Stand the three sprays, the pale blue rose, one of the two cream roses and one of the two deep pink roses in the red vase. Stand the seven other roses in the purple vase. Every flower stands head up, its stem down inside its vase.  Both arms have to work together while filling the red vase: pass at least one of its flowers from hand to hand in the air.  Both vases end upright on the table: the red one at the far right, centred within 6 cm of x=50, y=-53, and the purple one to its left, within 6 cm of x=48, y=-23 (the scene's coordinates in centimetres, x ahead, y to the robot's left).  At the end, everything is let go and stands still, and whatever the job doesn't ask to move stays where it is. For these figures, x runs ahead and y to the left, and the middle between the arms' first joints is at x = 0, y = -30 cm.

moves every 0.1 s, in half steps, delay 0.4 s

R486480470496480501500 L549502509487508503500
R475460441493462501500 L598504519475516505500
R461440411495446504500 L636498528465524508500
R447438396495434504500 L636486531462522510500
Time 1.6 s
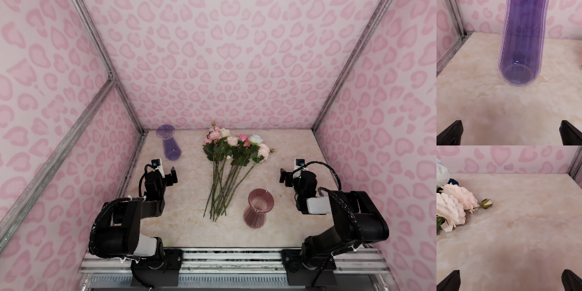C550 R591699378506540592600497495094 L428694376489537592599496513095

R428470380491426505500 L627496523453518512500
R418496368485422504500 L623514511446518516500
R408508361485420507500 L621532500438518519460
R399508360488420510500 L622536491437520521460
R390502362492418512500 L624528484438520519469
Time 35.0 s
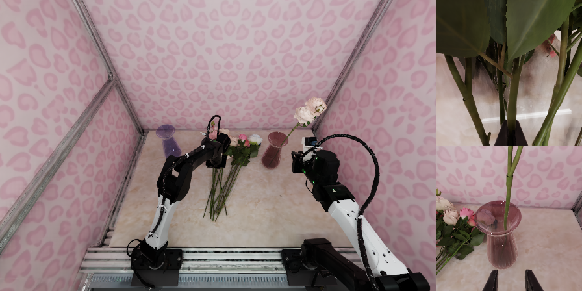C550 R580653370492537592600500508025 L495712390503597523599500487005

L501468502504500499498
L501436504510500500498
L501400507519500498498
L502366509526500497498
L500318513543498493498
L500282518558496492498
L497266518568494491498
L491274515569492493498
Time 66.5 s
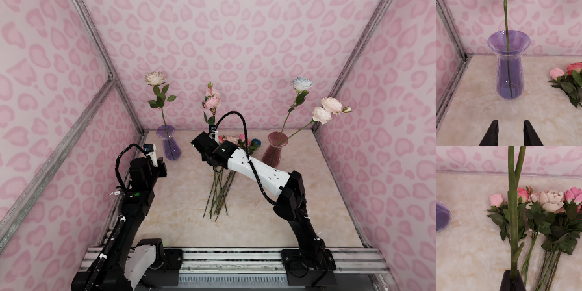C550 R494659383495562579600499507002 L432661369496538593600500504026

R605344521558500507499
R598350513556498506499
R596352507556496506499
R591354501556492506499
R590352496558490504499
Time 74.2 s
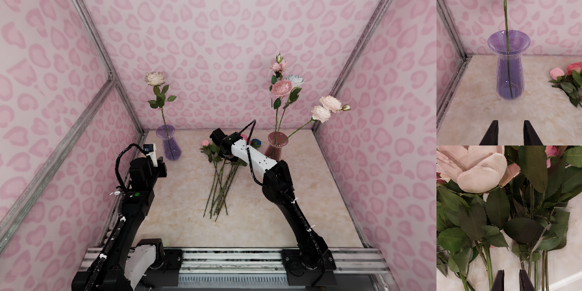C550 R515699398516589543591504458014 L432661369496538593600500504026

R514502486494500492500
R509500492496500495500
R506504495
R503504497
R503504500
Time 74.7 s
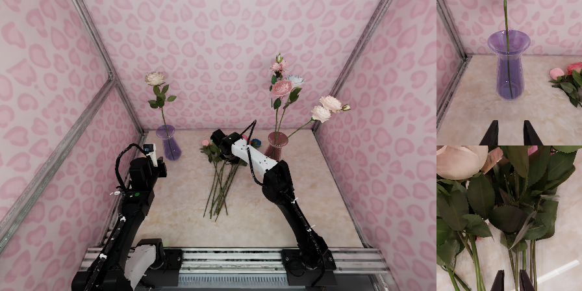C550 R517699394519591537590499457014 L432661369496538593600500504026

hold
hold
hold
hold
hold
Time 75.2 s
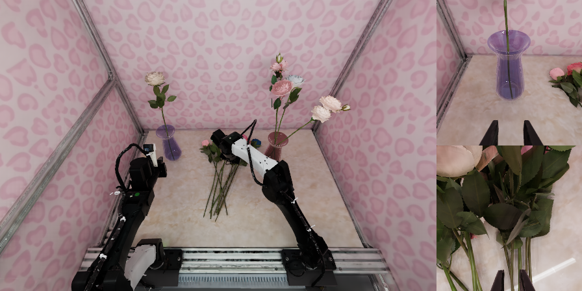C550 R518699394520591536590497457014 L432661369496538593600500504026

hold
hold
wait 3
R502518499
R502534499
R502540499
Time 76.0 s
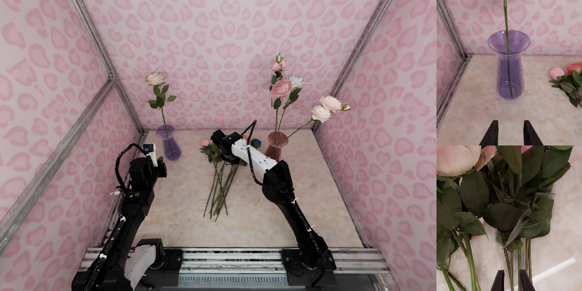C550 R518700394520591536590497457014 L432661369496538593600500504026

R497522505505502503500
R492502509508502506500
R490496510508500506500
R494494508508500506500
R495496507507500505500
R495494507507500505500
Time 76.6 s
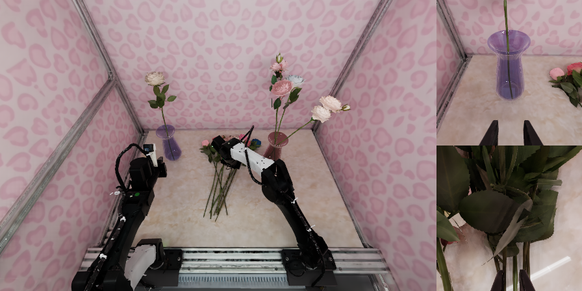C550 R519710392523591534590493457014 L432661369496538593600500504026

R495488507505500506500
R494490505505500506500
R495488504504500505500
R495484504504500505500
R495480504504500505500
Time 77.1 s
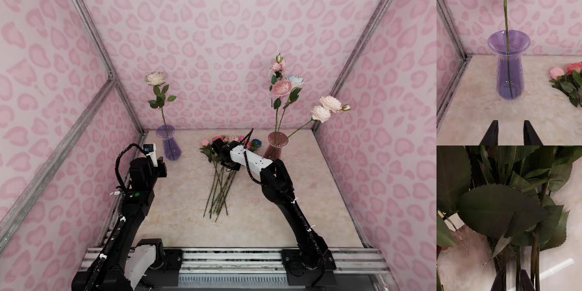C550 R519714393522591535590494457014 L432661369496538593600500504026

R497480503
R497480503
R497480503
R497480503
R497482503
R498488501
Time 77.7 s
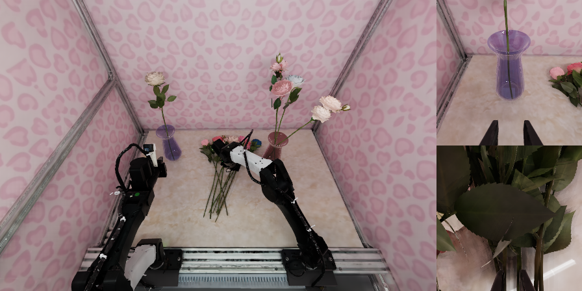C550 R519715393522591535590495457014 L432661369496538593600500504026

R497492500
R497494500
R497496500
R497496500
R497496500
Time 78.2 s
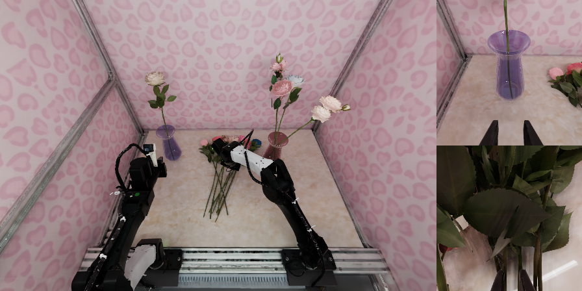C550 R519713393521591537590497457014 L432661369496538593600500504026

R497496500
R497496500
hold
R497496500
hold
R497486500500502503506
R497474500500502503506
R493462504
R492456506
R494468505
R499492498
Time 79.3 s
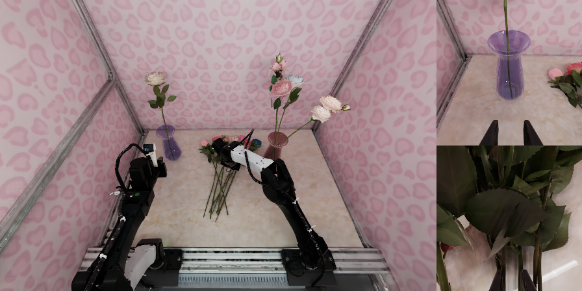C550 R519712393521591536590496457019 L432661369496538593600500504026

R502510493
R502514493
R500514497
R499514498
R499512498
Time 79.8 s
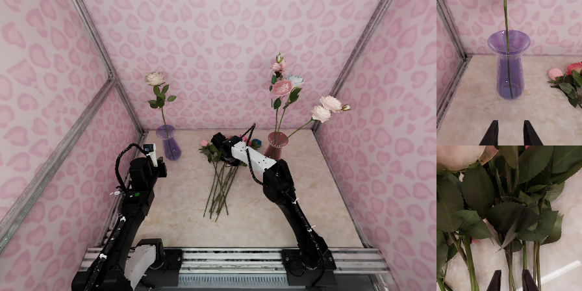C550 R518705394519591537590499456019 L432661369496538593600500504026

R499512498
R500512500
R500512500
R500512500
R498512501
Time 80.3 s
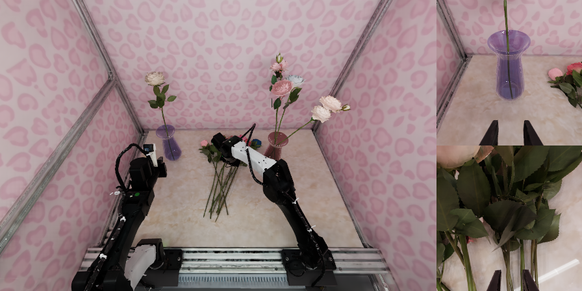C550 R518705394520591537590499456019 L432661369496538593600500504026

R500512500
R500510500
R500506500
R500504500
hold
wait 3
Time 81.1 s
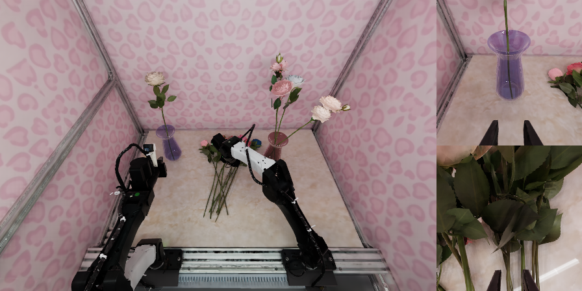C550 R518706394520591536590498456019 L432661369496538593600500504026

R509498521509500495500
R516498539516502492500
R518496547521502488500
R522504549523504487500
R521506545521502488500
R516508539520502489500
R514508527512500490500
R515516516508500491500
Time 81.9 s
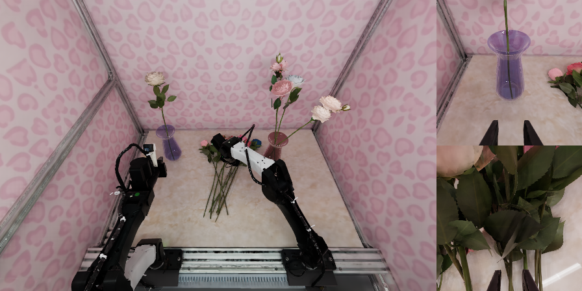C550 R519707397522589540589498455019 L432661369496538593600500504026

R515524509505500491500
R515526506504500492500
R512524506504500492500
R512522506502500493500
R512518506502500493500
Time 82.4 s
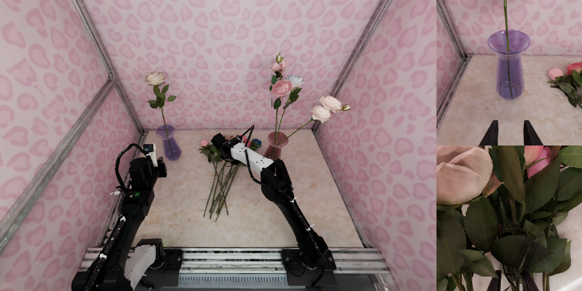C550 R519708402525585547588500453019 L432661369496538593600500504026

R514516504502500493500
R514514501501500492500
R514512501501500492500
R515510503501500492500
R514510501501500492500
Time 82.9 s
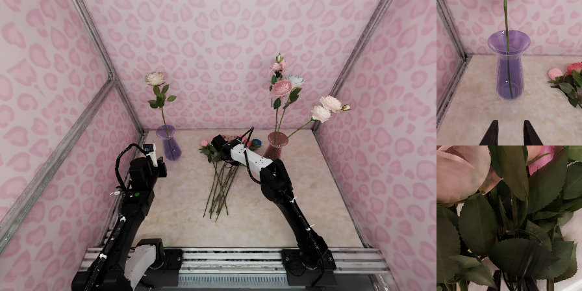C550 R519710402524585548588501453019 L432661369496538593600500504026

R513510503502500493500
R508508501
R504504502
hold
hold
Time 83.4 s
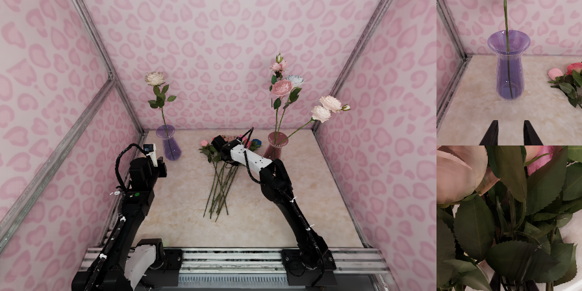C550 R520711402526584548588499453019 L432661369496538593600500504026

hold
hold
hold
R500502497
R500504497
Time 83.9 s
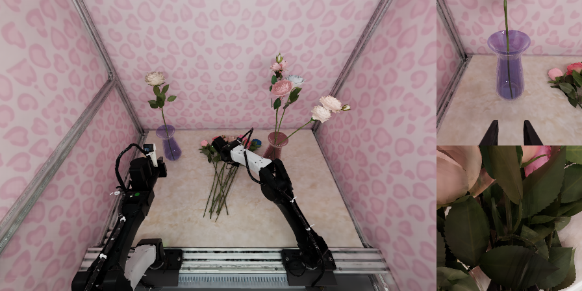C550 R521712403528583549588498453019 L432661369496538593600500504026

hold
hold
R498496501
R498496501
R497496500498500501480
R497496500498500501480
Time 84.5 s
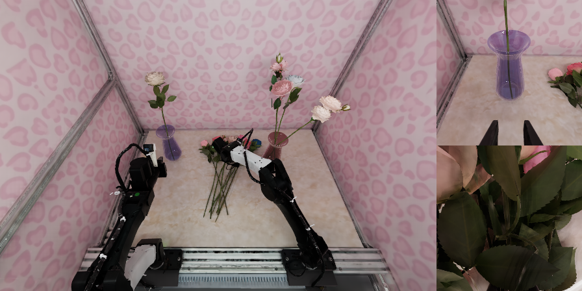C550 R521713402528583548588497453019 L432661369496538593600500504026

R497496500498500501494
R497496500
R497496500
R498496501
R498466504504500499499
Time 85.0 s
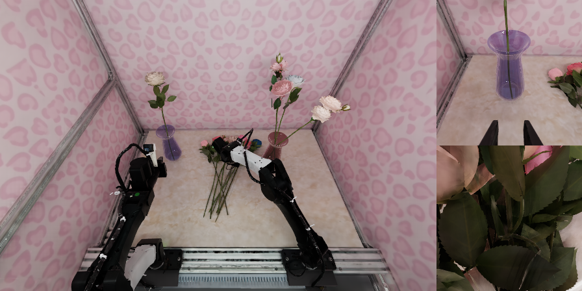C550 R521713402528583548588497453001 L432661369496538593600500504026

R499436506509500498499
R501406507513498494500
R504384507519496492500
R506344508534492485500
R506306508546488481500
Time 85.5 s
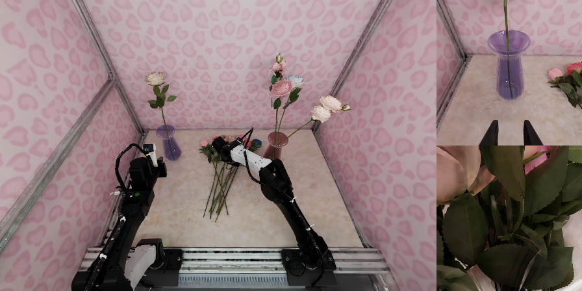C550 R521711402528583548588497453001 L432661369496538593600500504026

R502270506559482478500
R498258504565480478500
R504270499564480481500
R513282497563480485500
R527292486559478490500
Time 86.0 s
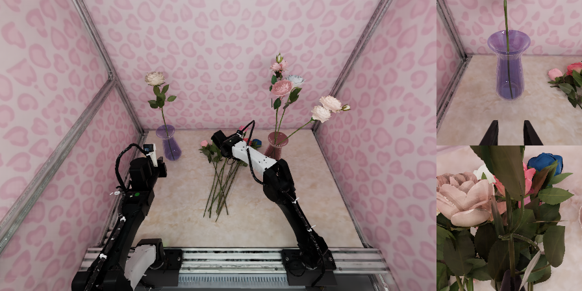C550 R523694405532575558590495456001 L432661369496538593600500504026

R536290478557478497500
R544282472557476503500
R550278470559476506500
R553286467558476507500
R554294469558474507500
